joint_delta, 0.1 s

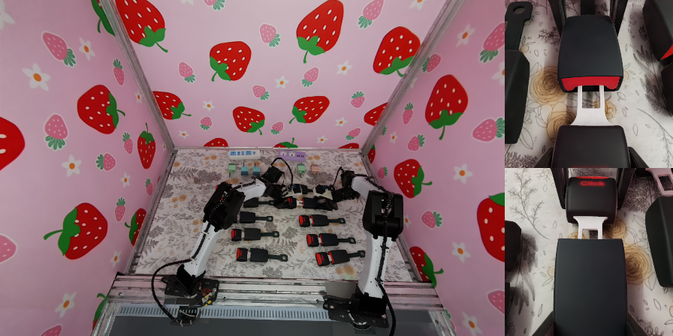R joints -1 136 100 -61 -48 -99, 420 -186 19, -7 75 -66, 100 9 -1, 47. L joints -32 136 98 -21 37 45, 411 -63 17, 3 -73 -68, -100 -5 1, 53. Camera -108 49 903, 62 9 -78, 13 -99 -1

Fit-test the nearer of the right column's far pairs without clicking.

R500500500500500500489 L528466455479495528487
